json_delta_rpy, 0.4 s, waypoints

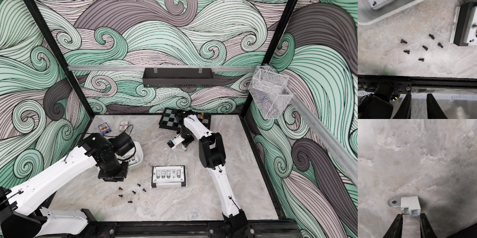R 445 -111 36, -2 -1 -100, 85 53 -2, 23. L 156 177 200, 0 1 -100, 4 -100 -1, 20. Camera -123 -65 854, 69 -1 -72, 0 -100 1

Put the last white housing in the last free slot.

{"right": {"position": {"x": -1.2, "y": 5.4, "z": -1.9}, "rotation": {"roll": 0.2, "pitch": -0.4, "yaw": 0.8}}, "left": {"position": {"x": -0.1, "y": 0.1, "z": -0.1}}}
